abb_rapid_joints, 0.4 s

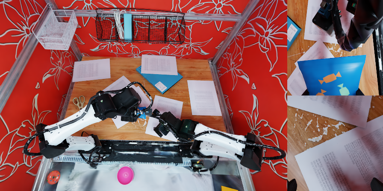R joints 64 60 35 -32 12 8, 147 -84 102, 42 37 -83, 76 -64 10, 95. L joints -59 72 79 -68 0 39, 149 55 257, 27 -42 -86, -94 6 -32, 53. Camera -121 23 939, 47 0 -88, 3 -100 2
T_ROB_R: MoveAbsJ [64.1,60.0,35.1,-32.4,12.0,7.9], vmax, fine, tool0;
T_ROB_R: g_MoveTo 95.2;
T_ROB_L: MoveAbsJ [-58.9,71.6,79.3,-68.4,-0.4,39.3], vmax, fine, tool0;
T_ROB_L: g_MoveTo 53.1;

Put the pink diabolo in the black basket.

T_ROB_R: MoveAbsJ [74.6,67.8,46.7,-45.2,12.4,12.6], vmax, fine, tool0;
T_ROB_L: MoveAbsJ [-48.1,64.1,78.0,-63.0,-0.4,37.8], vmax, fine, tool0;
T_ROB_L: g_MoveTo 42.4;
